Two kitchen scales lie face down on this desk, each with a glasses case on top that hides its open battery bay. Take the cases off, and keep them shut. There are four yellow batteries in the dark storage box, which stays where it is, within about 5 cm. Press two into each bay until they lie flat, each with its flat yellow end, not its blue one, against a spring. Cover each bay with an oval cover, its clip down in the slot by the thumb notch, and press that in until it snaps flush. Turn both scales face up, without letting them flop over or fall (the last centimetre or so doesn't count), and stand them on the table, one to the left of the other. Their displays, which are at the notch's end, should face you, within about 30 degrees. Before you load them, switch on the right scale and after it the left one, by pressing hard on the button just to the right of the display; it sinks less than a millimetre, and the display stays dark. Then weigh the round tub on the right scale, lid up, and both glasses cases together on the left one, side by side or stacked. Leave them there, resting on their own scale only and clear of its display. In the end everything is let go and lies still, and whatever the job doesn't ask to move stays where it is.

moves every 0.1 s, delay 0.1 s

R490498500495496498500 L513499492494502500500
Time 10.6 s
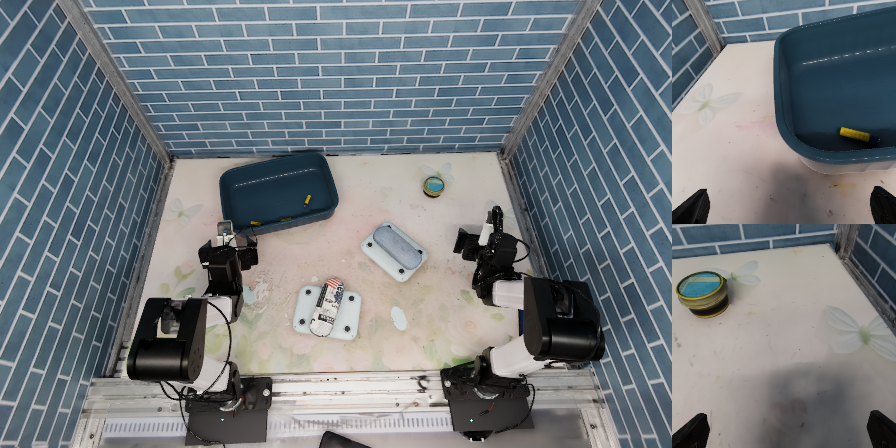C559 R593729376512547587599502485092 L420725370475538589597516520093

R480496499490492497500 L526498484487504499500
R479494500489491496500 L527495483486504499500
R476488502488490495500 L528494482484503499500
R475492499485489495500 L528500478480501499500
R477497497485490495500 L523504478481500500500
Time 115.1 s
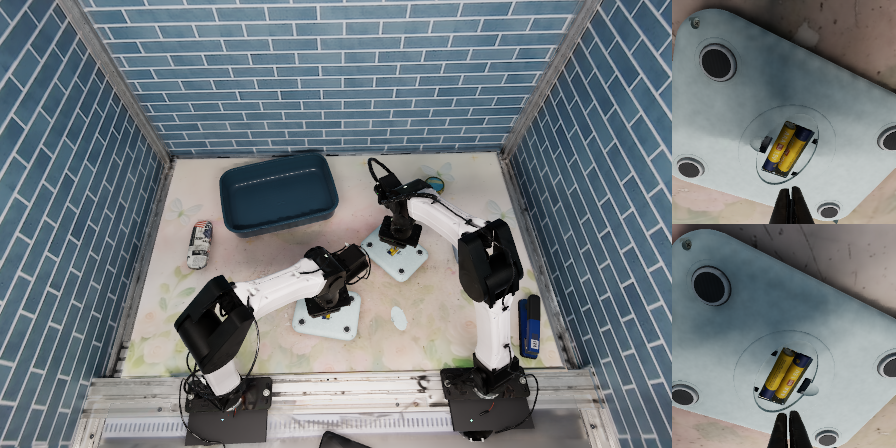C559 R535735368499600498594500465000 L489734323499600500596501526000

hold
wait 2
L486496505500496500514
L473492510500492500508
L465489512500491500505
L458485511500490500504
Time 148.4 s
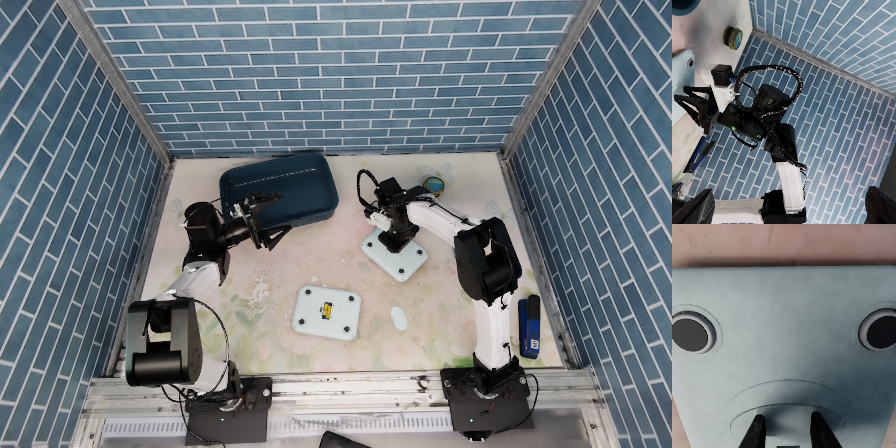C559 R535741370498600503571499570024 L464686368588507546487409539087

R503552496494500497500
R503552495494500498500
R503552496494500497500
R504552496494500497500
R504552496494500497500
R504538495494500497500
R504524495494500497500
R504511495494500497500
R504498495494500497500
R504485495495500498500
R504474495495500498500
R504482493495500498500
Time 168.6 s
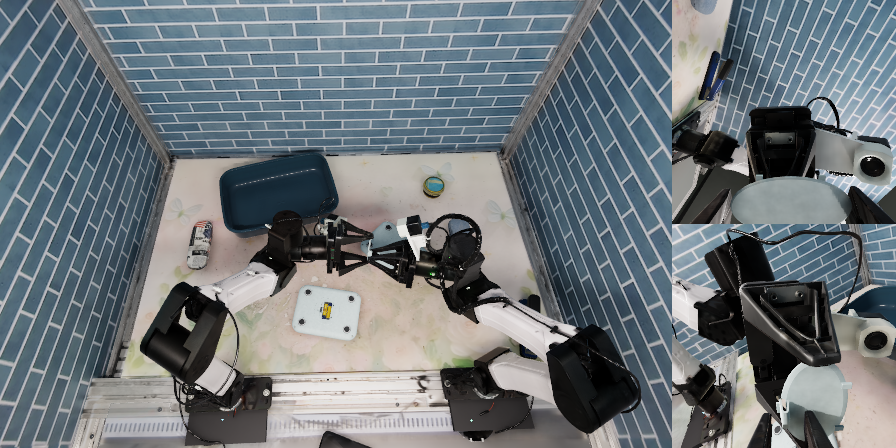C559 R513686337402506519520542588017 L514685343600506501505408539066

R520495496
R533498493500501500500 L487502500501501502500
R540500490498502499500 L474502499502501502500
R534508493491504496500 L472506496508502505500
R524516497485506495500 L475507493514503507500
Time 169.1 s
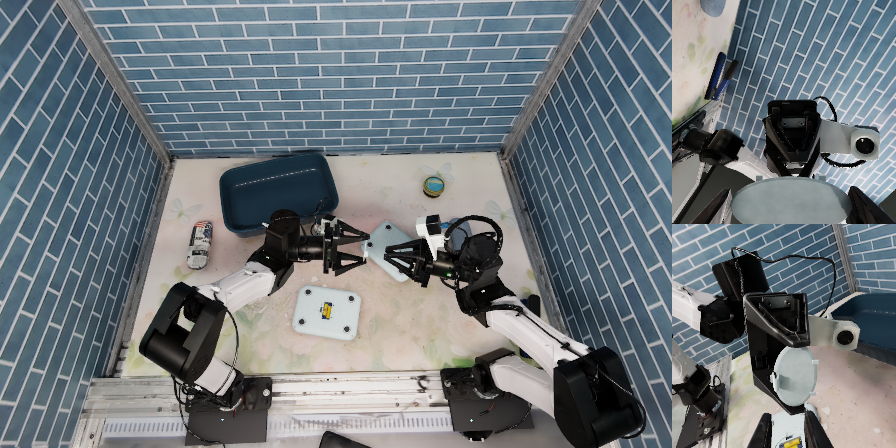C559 R525684338404504527526541587017 L508688344600509502508408539066

R516524502479509493506 L484509487520506510500
R515527506477512493506 L488514487522507512500
R516525510477515493507 L489514489525507513500
R517521513478517493500 L490512491527506512500
R518518514478518493500 L489513492528505513500
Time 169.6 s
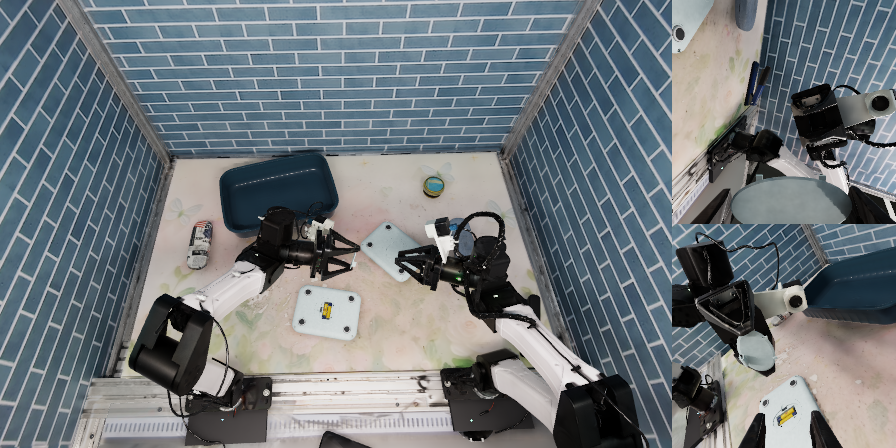C559 R530693339409520536541558571026 L504694339597524498524404516066

R518516515479518493500 L489513493528505513500
R519515515479518493505 L490513494528506513500
R519516514479518493505 L490512495528506513500
R520518514478519493506 L490511495528507513500
R520520513477519493500 L491510494528508512500
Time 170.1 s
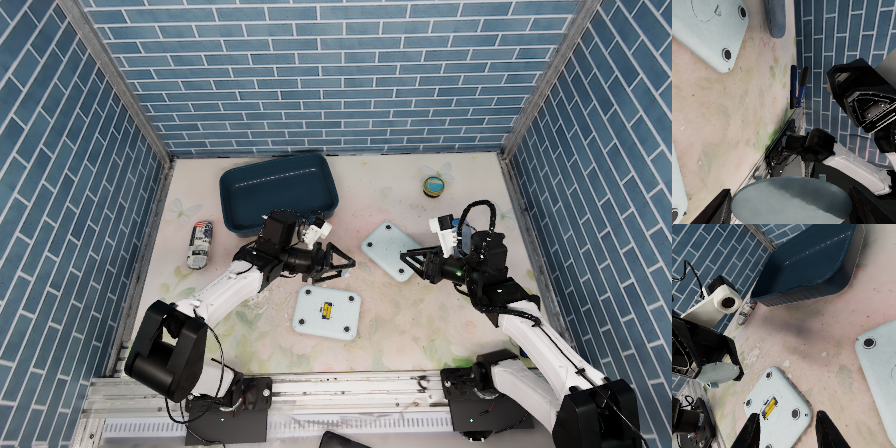C559 R536699345420539546559567545032 L501703336591541500540409488066

R520520513477519493500 L492509494527510512500
R520518513478519493500 L492509495526511512500
R520518513478519493505 L492509495525512512500
R521517512479519493505 L492508495524513512500
R521518511479519493506 L492508495523515512500
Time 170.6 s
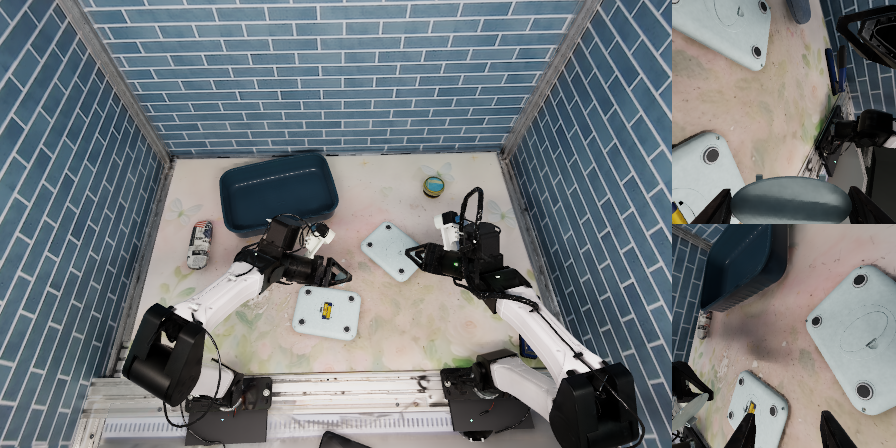C559 R541708350435559549572568513038 L498710333584554500550423459066

R521517510479519493500 L492509496523516512500
R521517510479519493500 L492510496522517512500
R521516510479520493500 L492513495520517512500
R521517509479520492500 L492514495518518513500
R521517509479520492500 L492514495517519513500
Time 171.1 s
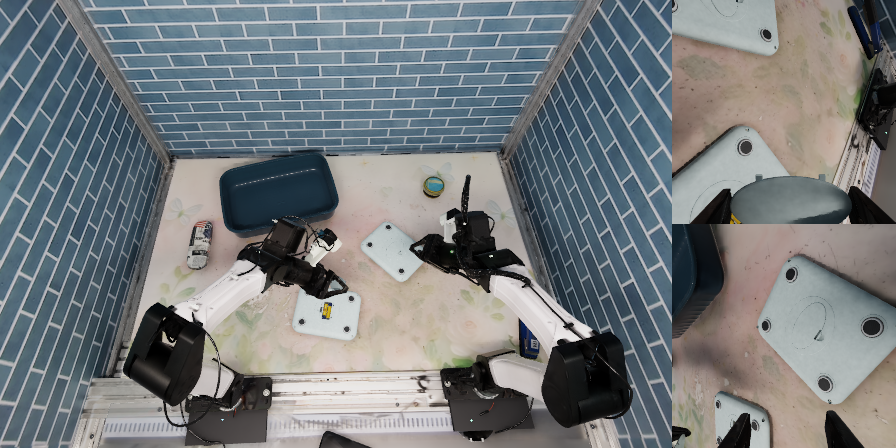C559 R547715356452576544577560481042 L495715330575566499548443433066

R521517508479519492500 L492513495517520513500
R522517507478519493500 L491514494516521514500
R522517506478519493500 L491514494515521514500
R522517505478520492500 L491514494514522514500
R520518503479518492500 L490514494514522514500
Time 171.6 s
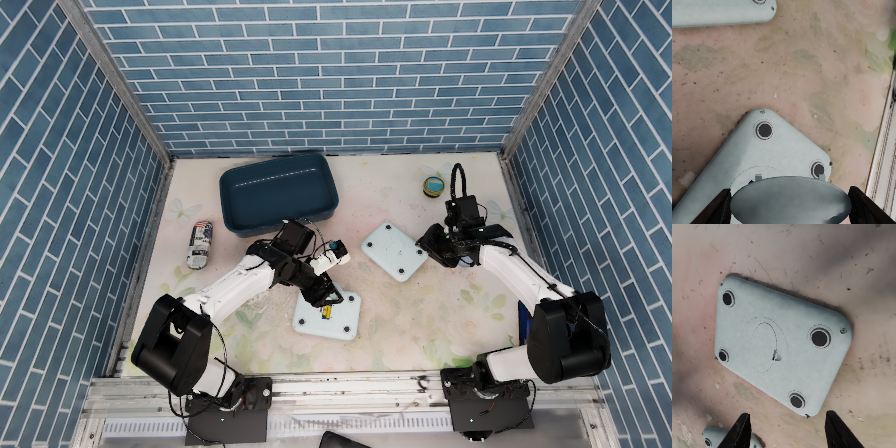C559 R553723361467589532575545451042 L493721328563578494536464414066

R519520502480518493500 L489513494513522515500
R514526502484514494500 L489513494513522515500
R509532502488511495500 L489513494513522515500
R506523499492507497500 L491509496509516511500
R504511500496504498500 L491509496509516511500
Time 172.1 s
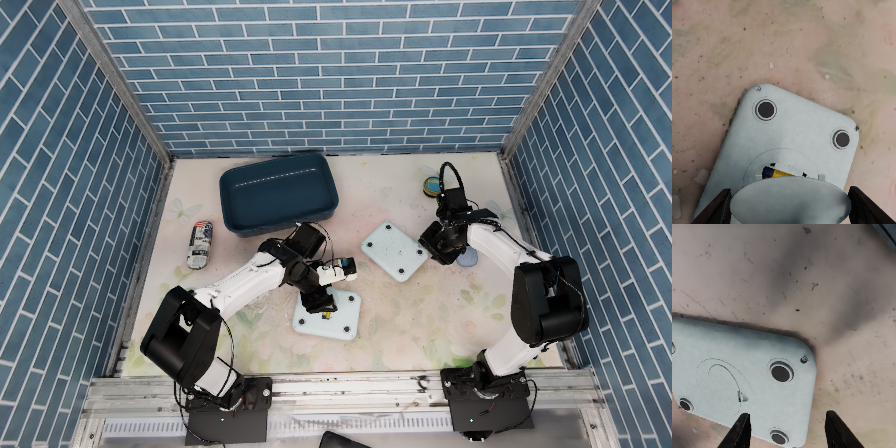C559 R556734364477596519569529434042 L490727326547588491516482403066

R503501500499503499500 L491509497510517511500
R503500499 L492511496511519513500
R503500498 L491512495512520514500
R503500497 L491514496511518513500
R503500497 L491514498510516511500
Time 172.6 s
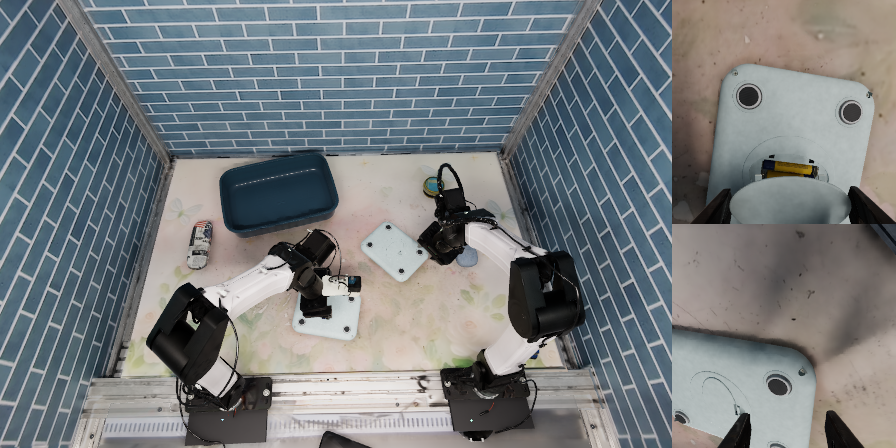C559 R556734365478595520568530433042 L489732324534594494495496400066

R502500497 L491513499506511509500
R502500497 L492514498504507507500
R501500497 L494513497501504505500
L495513496500502504500
L497512497500501503500
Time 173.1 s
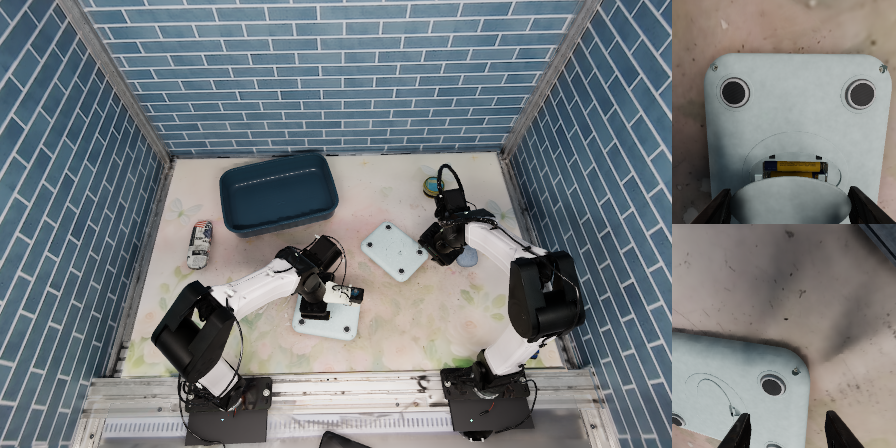C559 R557734364479596518568528432042 L488736324527596497485501401066

L497513497
L497512496
L497509497
L497506496
L497504497
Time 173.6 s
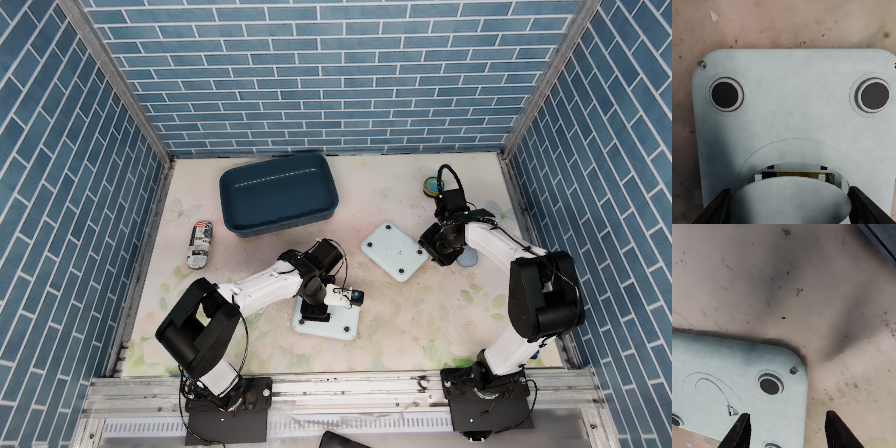C559 R557734364479596518568528432042 L488739324527596498485502401066

L496504496
L496504495
L495504495498501502500
L496503495
L496502496
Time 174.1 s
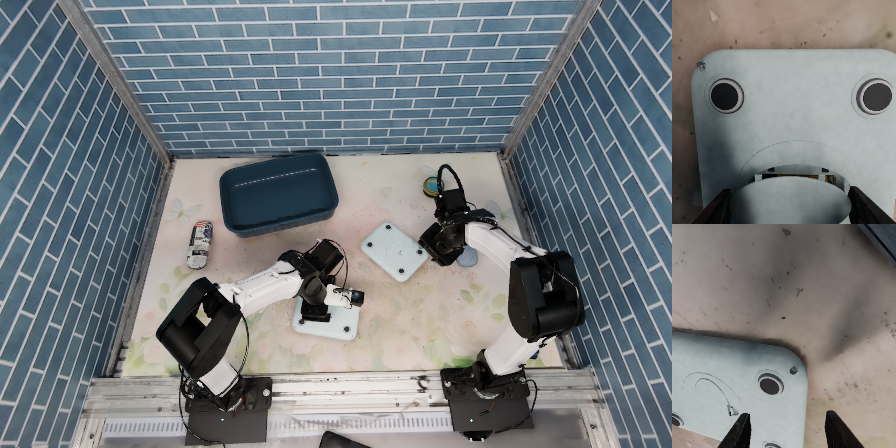C559 R557734364479596518568528432042 L488739324526596498484502401066

L497501497
L498501498
L498500498
L499500499
hold
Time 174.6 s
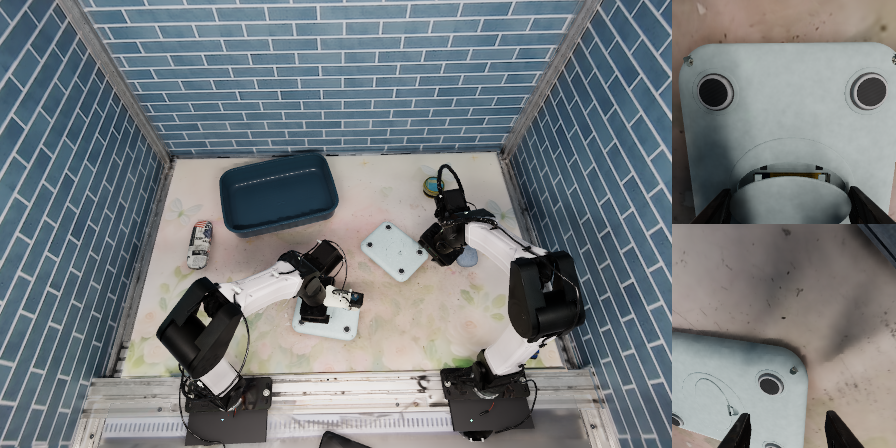C559 R557734364479596518568528432042 L487740323525597496484501401066

hold
hold
L501501500500500501500
L501502500
L501502500
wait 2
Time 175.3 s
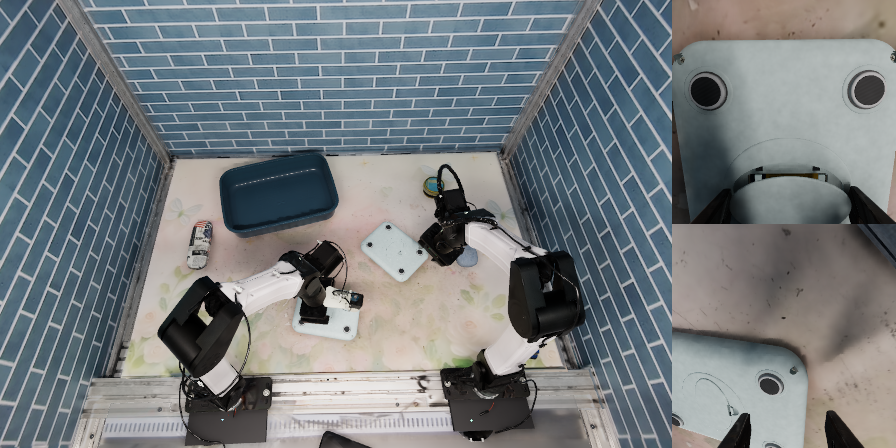C559 R557734364479596518568528432042 L487740323524597496483500401066

L501500502
L501500502
L501500502
L502499502
L502499502
L502499501
L502498502
L502498502
L502498502
L502498502
L502498502
L501499501
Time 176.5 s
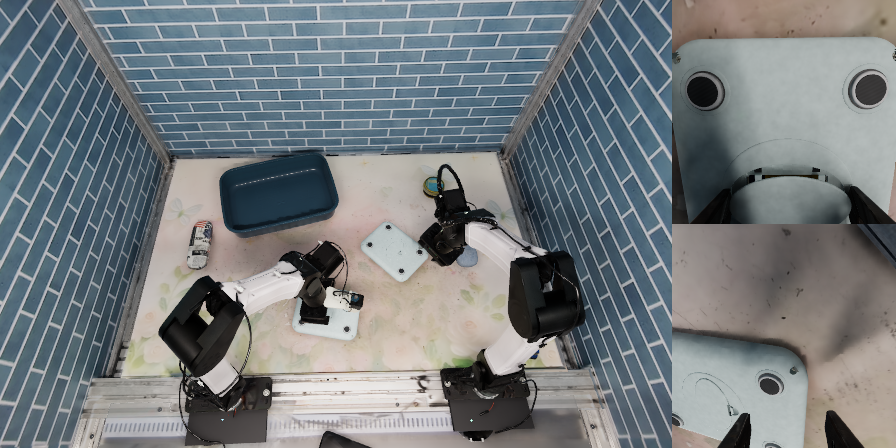C559 R557734364479596518568528432042 L487741323524597496483500401066

L501499501
hold
hold
L501500500500499501500
hold
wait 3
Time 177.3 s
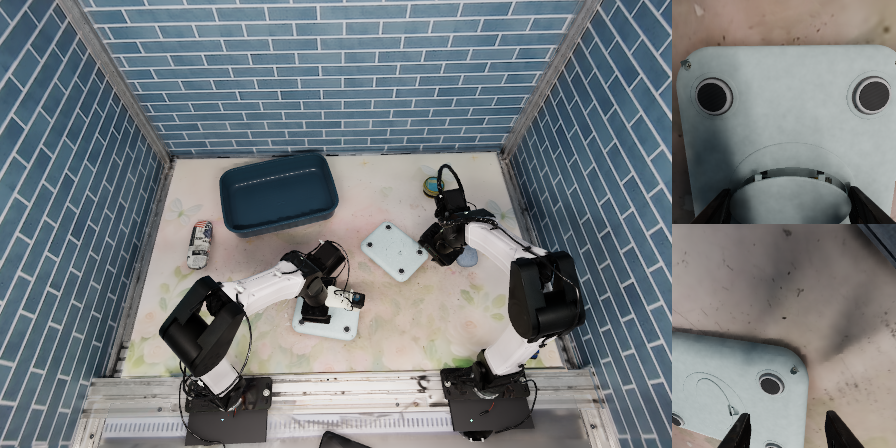C559 R557734364479596518568528432042 L487740323524597497484501401066

hold
hold
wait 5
L500499500500500500520
L500499500500500500520
L500499500500500500512
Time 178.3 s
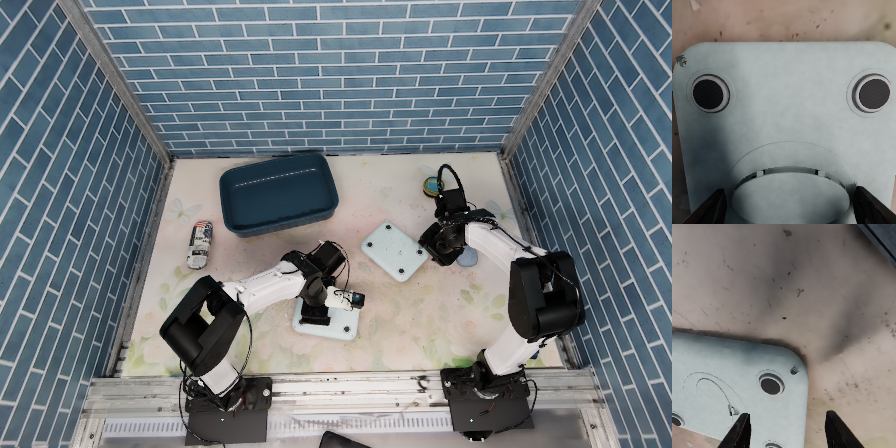C559 R557734364479596518568528432042 L487740323523597496484500401084

hold
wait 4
L500493500
L500486500
L500487500
L500490500
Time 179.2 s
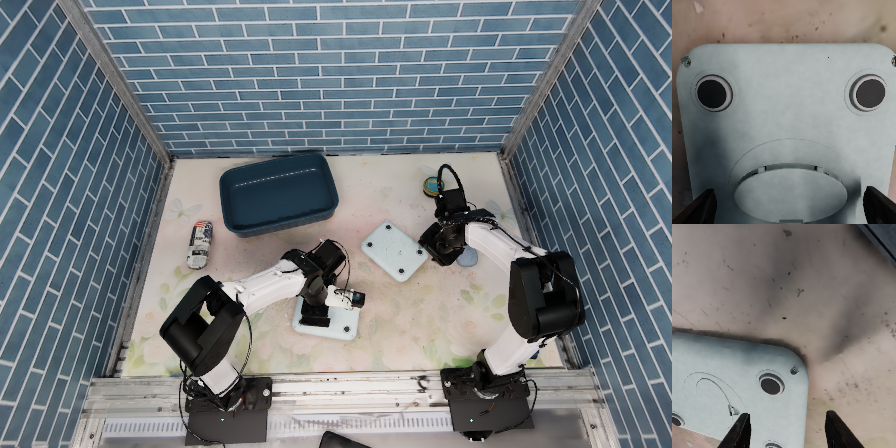C559 R557734364479596518568528432042 L487739324522597496484500401084

L498491499502500506495
L498490499503500513495
L498489500505500518494
L494494500504499522494
L488500498502498518494
